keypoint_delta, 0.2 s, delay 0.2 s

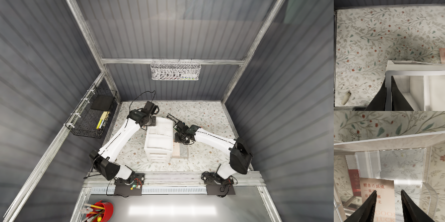R 89 790 347, -21 95 23, 97 23 -6, 46. L -122 647 421, 0 87 49, 100 2 -4, 9. Camera 894, 0 78 63, 100 0 0

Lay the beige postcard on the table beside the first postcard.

R495505498499501499508501499 L500500500491500500509501499
